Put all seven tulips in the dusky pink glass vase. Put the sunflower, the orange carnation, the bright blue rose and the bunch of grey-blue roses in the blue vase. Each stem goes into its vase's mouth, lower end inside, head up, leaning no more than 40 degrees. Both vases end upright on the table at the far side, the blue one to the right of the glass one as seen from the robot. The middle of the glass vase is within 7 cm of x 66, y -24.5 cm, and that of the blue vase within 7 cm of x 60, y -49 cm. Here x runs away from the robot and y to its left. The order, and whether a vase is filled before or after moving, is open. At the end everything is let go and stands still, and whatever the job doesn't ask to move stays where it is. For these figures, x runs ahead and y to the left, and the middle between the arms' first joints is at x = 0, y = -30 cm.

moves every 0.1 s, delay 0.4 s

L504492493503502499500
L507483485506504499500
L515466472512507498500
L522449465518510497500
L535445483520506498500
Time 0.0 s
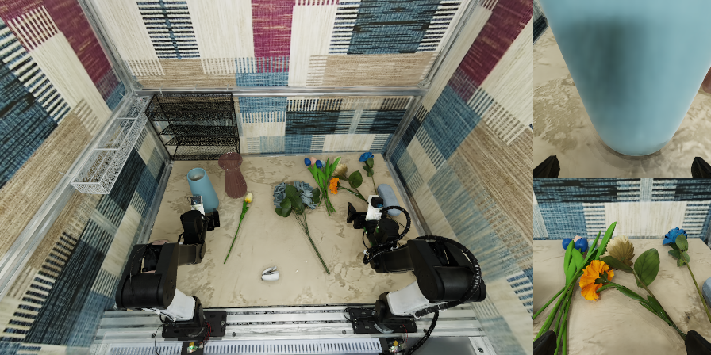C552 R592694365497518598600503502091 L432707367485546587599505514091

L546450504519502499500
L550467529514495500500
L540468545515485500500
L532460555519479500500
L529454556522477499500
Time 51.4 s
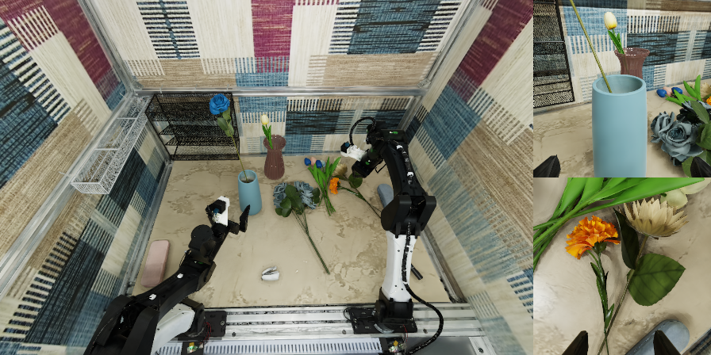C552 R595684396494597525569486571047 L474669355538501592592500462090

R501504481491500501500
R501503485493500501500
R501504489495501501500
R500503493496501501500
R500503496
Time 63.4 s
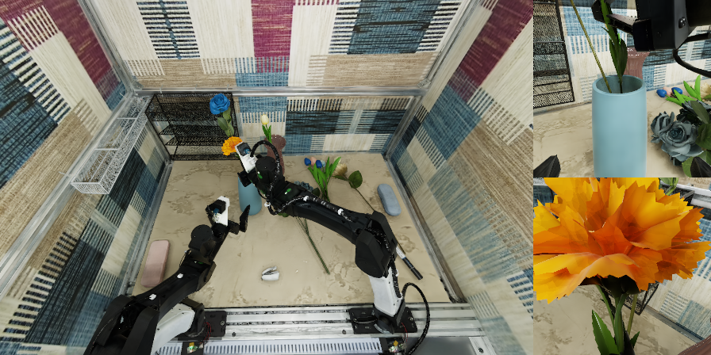C552 R476645383444513582581487557000 L474669355538501592592500462090

R498501499
hold
hold
hold
R500498500500500500540
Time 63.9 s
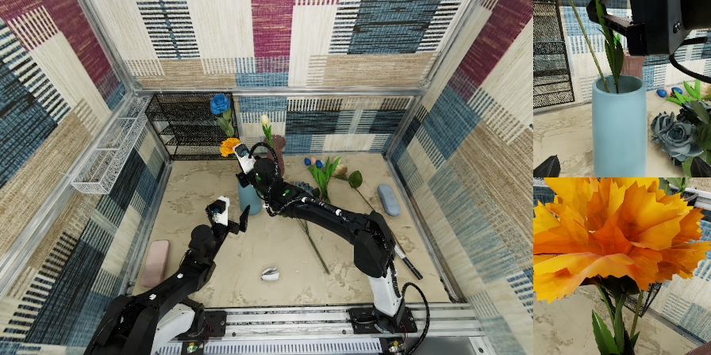C552 R475646383443512582580485558000 L474669355538501592592500462090

R500495500500500500540
R501491499500500500534
R501486499500500500509
R507483491500500500505
R514481482
R525478467
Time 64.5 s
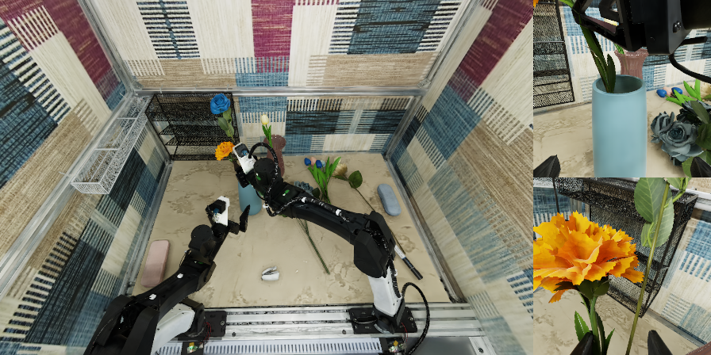C552 R475645382443512582580485558041 L474669355538501592592500462090

R536469454
R546457449501501502500
R552454450500501503500
R564474468494503498500
R573498485487505494500
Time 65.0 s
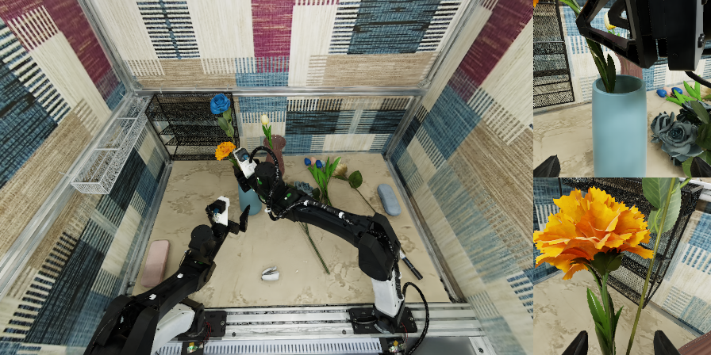C552 R477648377443516581579484559047 L474669355538501592592500462090

R577523504481506489500
R581540516476507486500
R579548518473505485500
R577550513471504485500
R576547508471502486500
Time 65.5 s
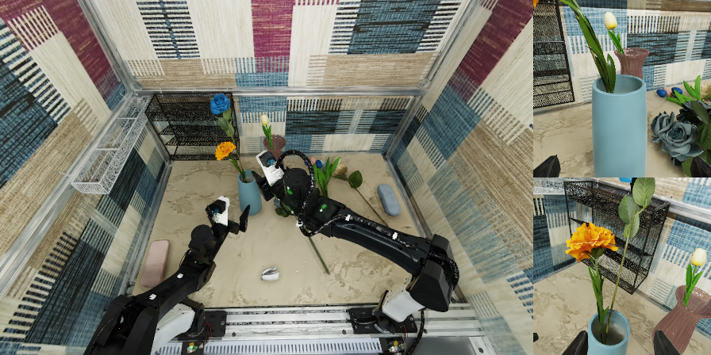C552 R497635363445517582580485558047 L474669355538501592592500462090

R575541505472502488500
R573533505474501489500
R571531506474501489500
R570537507473500488500
R570544505471500487500
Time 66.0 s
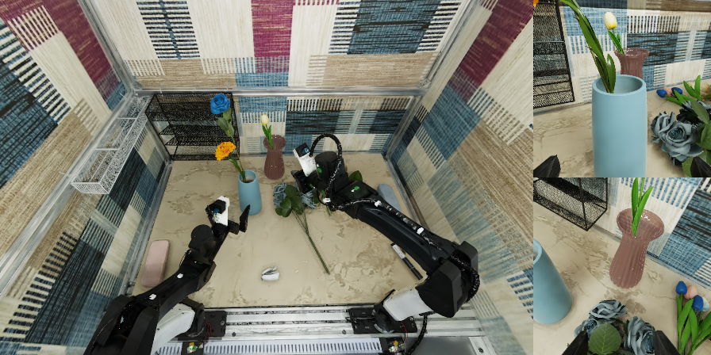C552 R530652374461550578585487551047 L474669355538501592592500462090

R570545502470500487500
R570542501470500487500
R570539501470500488500
R571539499470501489500
R571539497470501489500
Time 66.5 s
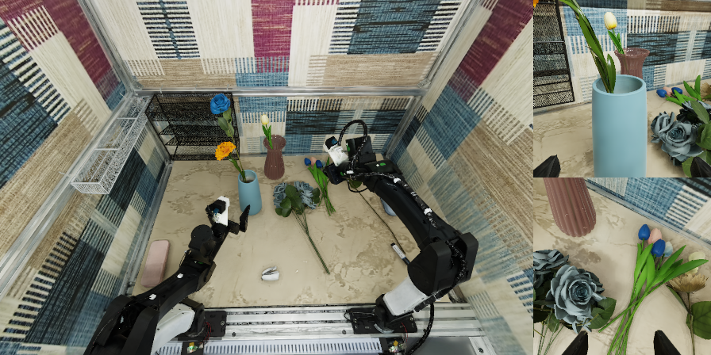C552 R561664384477574564588489545047 L474669355538501592592500462090

R570539494469502489500
R557531489472501490500
R545525482475501492500
R525515473480499496500
R511506470485499498500
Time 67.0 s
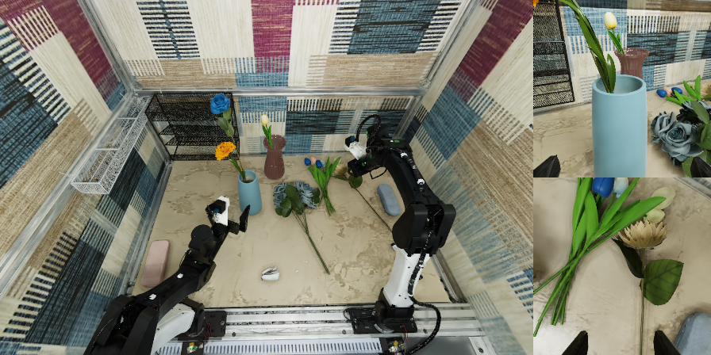C552 R590678395492591541590488543047 L474669355538501592592500462090

R504501471488499500500
R503499476490500500500
R503499478491500500500
R503498479492500501500
R502500482493500501500
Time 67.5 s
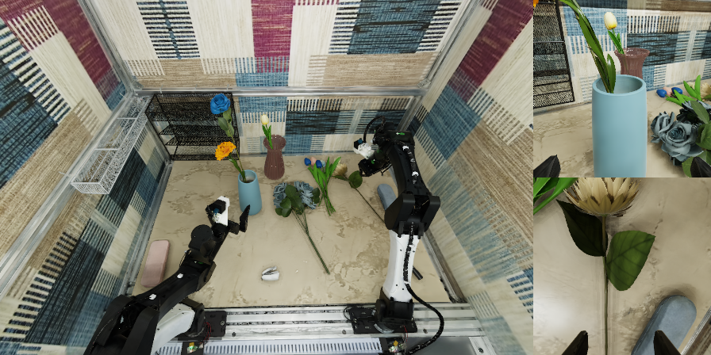C552 R604686397500596526589488543047 L474669355538501592592500462090

R502500485494500501500
R501499489496501501500
R500498493
R499498497
R499497499
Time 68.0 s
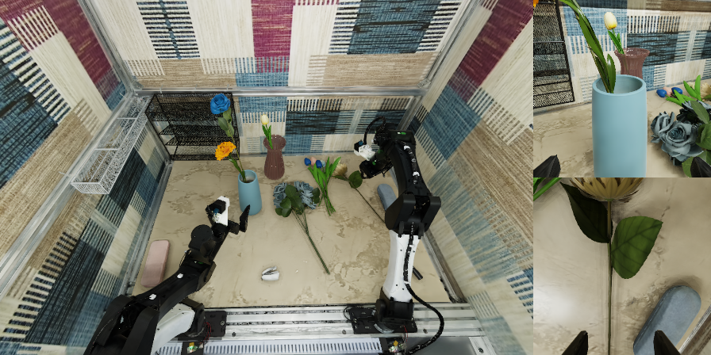C552 R604686393500598521589490544047 L474669355538501592592500462090

R499497500
R499497500
R499497500
R499497500
R499498500
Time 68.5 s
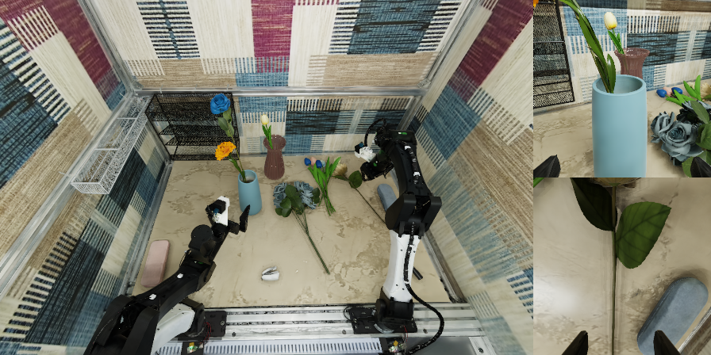C552 R605686391500598518589492544047 L474669355538501592592500462090

R499497501
R499497501
R499498502
R500498502
R500499502
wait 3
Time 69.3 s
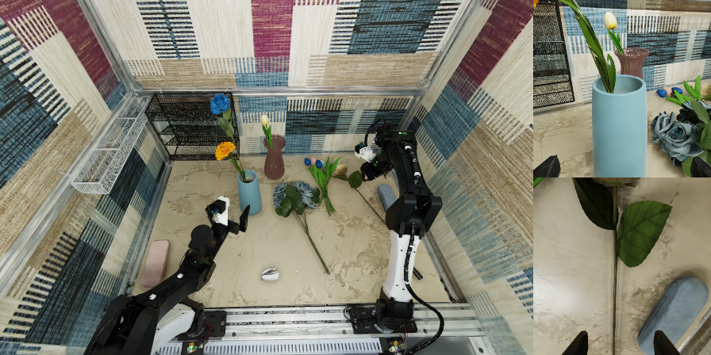C552 R604685391500598518589492544047 L474669355538501592592500462090

R498515504499499501478
R496529508498499503478
R493553513497499505488
R491569518496499507500
R492575518497499506500
R493575517498499504500
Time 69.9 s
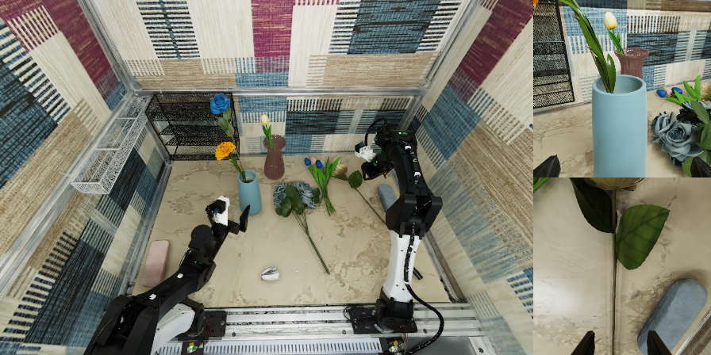C552 R604688391499598518589493544026 L474669355538501592592500462090

R495562511498499503500
R497545510
R497533509
R497529505
R498528500497499500500
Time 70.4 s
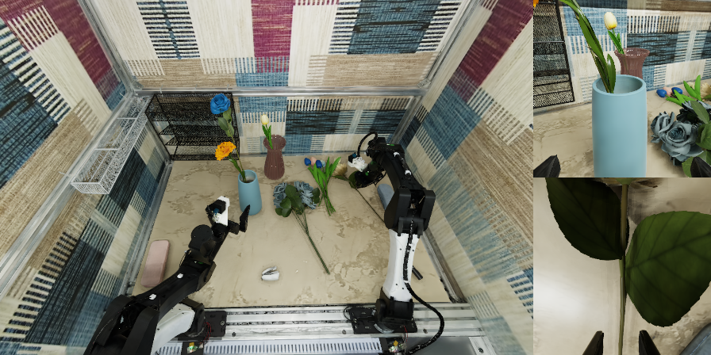C552 R602707394493599515589499545026 L474669355538501592592500462090

R498526498496499500500
R497524497495499500500
R497522497495500501500
R497522496495500500500
R497522496495499500500
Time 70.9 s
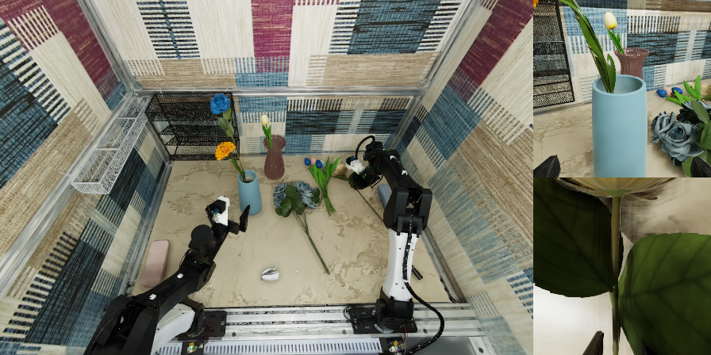C552 R602712397493598519589498545026 L474669355538501592592500462090

R497520496495499500500
R499513496497500500500
R500505498
hold
R500497501
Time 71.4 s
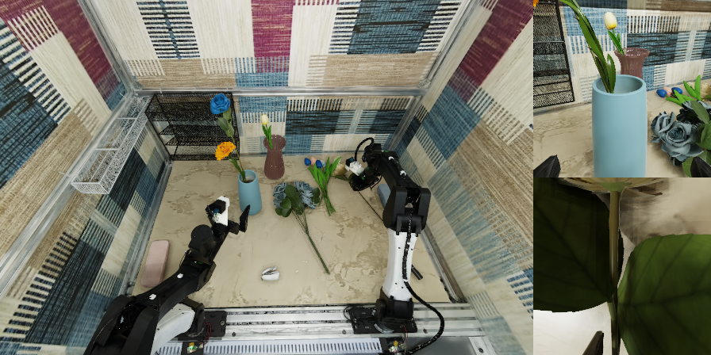C552 R602715397493598517589499545026 L474669355538501592592500462090

R500497501
R500497501
R500497500
R500497500
R500497500
R500497500
R500497500
R500497500
R500497500500499500474
R500497500500499500474
R500496500500499500490
R500496500
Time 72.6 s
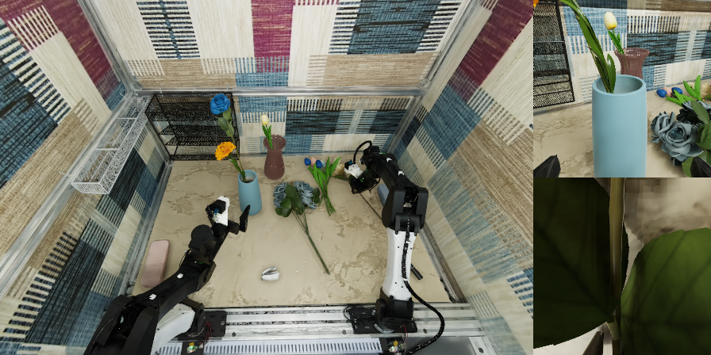C552 R602719396492599515589500545026 L474669355538501592592500462090

R499484503502500501500
R497473506504500502500
R495451512507500503498
R492435516510500504498
R483421509513500507498
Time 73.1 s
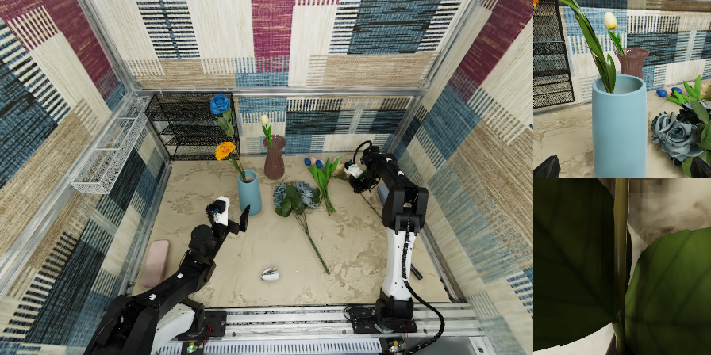C552 R602718396492599514589501545002 L474669355538501592592500462090

R475419496513500510498
R467419480512499513498
R462416476514500515498
R459417473515500516498
R458419475516500517498
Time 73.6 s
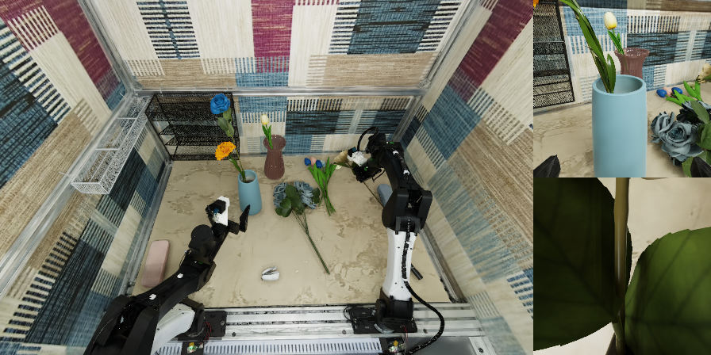C552 R600700402491596525589497545002 L474669355538501592592500462090

R458421477516500518498
R459423479516500518498
R459423479516500518498
R458422478517500518498
R456420479518501519498
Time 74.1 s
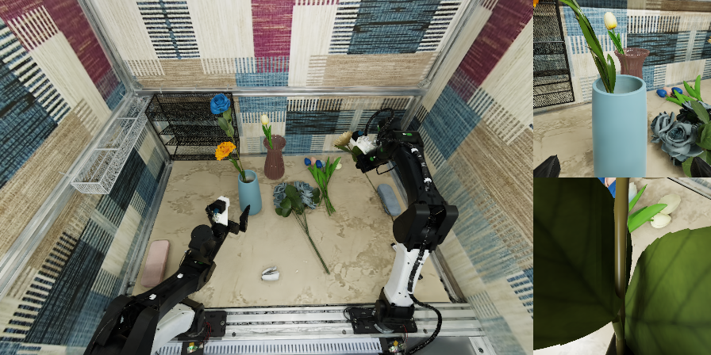C552 R587667392478588543589501545002 L474669355538501592592500462090

R455416480520501519498
R452412482523501520498
R451410484526501521498
R449411486527502523498
R449411488529503523498
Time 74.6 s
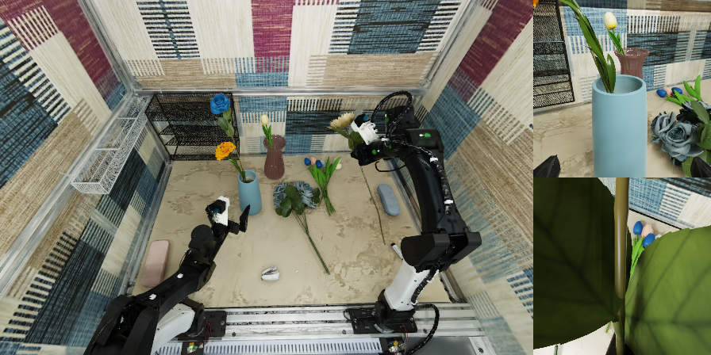C552 R570637380463572559589509546002 L474669355538501592592500462090

R449415491529504524498
R448416494529505524498
R449415496530506525498
R451412495531507526498
R452414501531508527498
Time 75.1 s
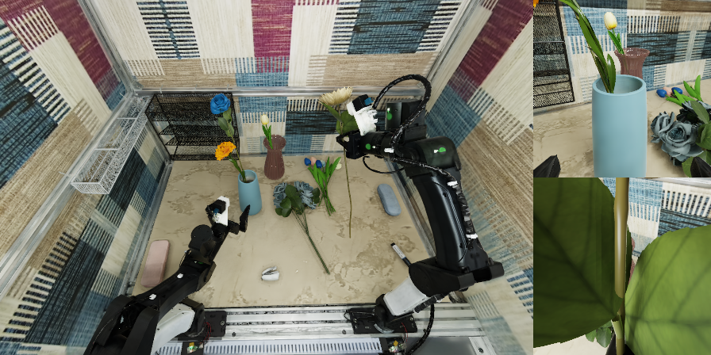C552 R550611369449546572585515551002 L474669355538501592592500462090

R454417508531509527498
R458437529526510524498
R462457545521510520498
R472473548516509516498
R480479541513507513498
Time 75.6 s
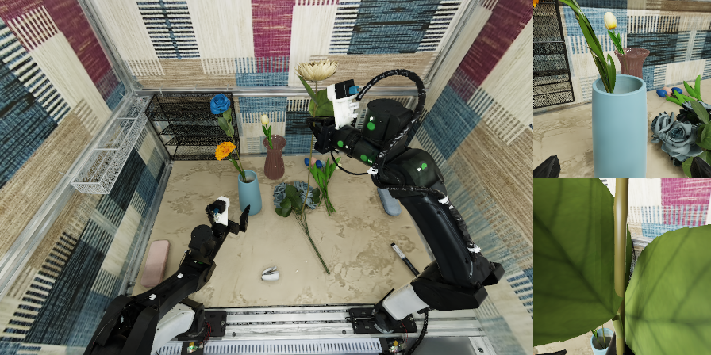C552 R524588362440511579580518558002 L474669355538501592592500462090

R494475523512505511498
R503468509511503511498
R508467501510503510498
R507469500510502509498
R505476502508502508498
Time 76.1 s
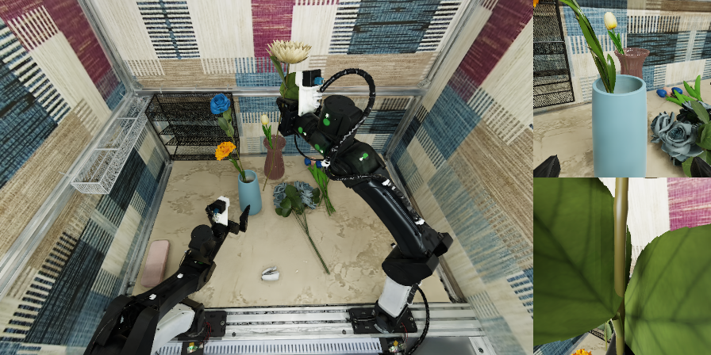C552 R507585378445493583581519555002 L474669355538501592592500462090

R505480503507502507498
R503482502506502506498
R503486502505501505498
R502491502503501503498
R500497502
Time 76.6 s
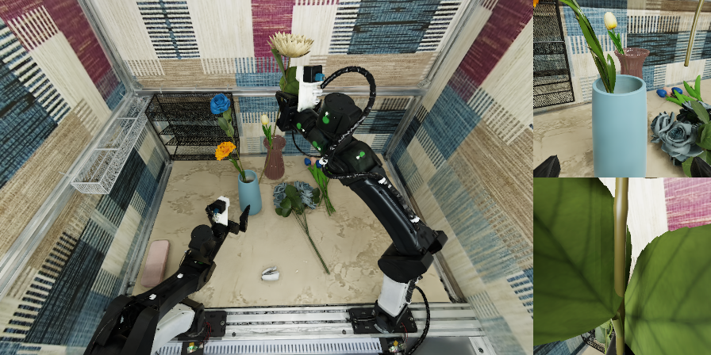C552 R508580378447487584581520555002 L474669355538501592592500462090

R500501503
R499503502
R500503502
hold
hold
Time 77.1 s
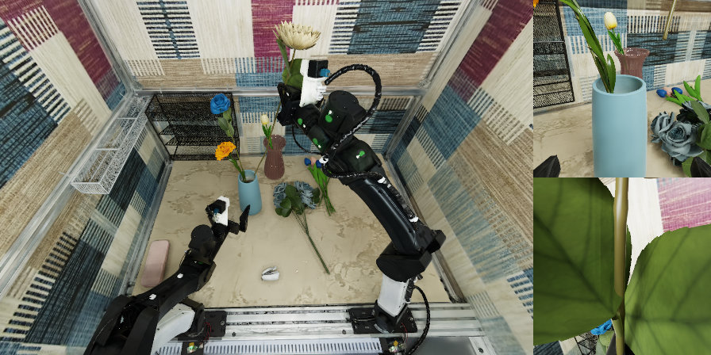C552 R509576378449480584581521555002 L474669355538501592592500462090

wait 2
R499502500
R499503500
R499503500
R499503500
R494507504500500499498
R489511508
R480519515502500499498
R473524520503501499498
R469529520503501497498
R469530517503500495498
R469530509503499493498
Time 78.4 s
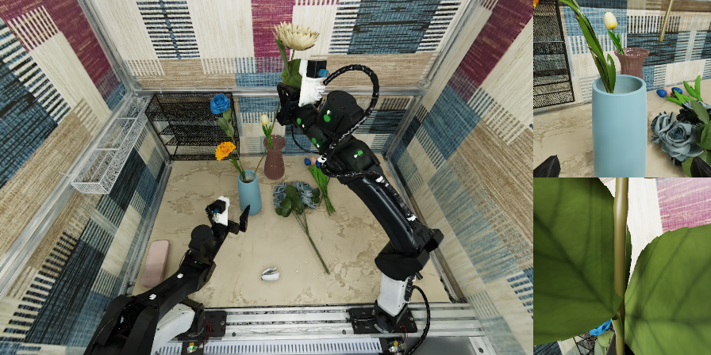C552 R507578380449481584581521554002 L474669355538501592592500462090

R469529503504498492498
R466533494506499490498
R461538486509499488498
R460544483509499487498
R465539482509499488498
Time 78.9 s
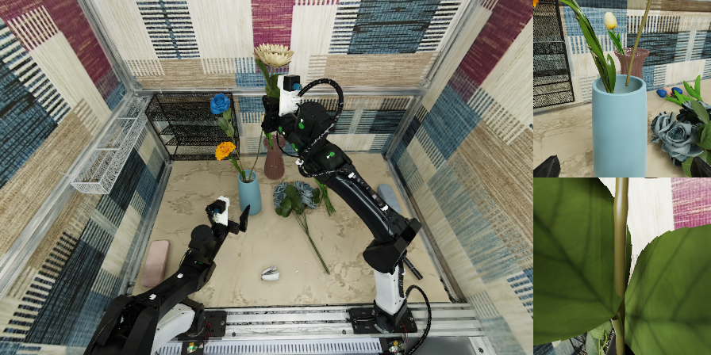C552 R498591388448485584583517554002 L474669355538501592592500462090

R475530486509500492498
R480528492507501494498
R481534497504501494498
R480541499502501494498
R483544500501500495498
